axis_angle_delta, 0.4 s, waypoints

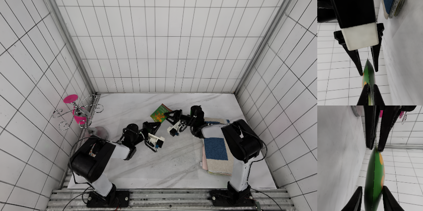R 402 9 158, 37 91 -16, 6 14 99, 31. L 342 58 158, 64 -76 -12, -8 9 -99, 6. Camera -126 63 879, 65 -1 -76, -1 -100 0

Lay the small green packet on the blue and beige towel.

right position: 0.0 0.0 0.0; rotation: 0.93 0.33 -0.13 0.4; gripper: 1.4
left position: 0.0 0.0 0.0; rotation: -0.01 0.28 0.96 0.3; gripper: 0.0
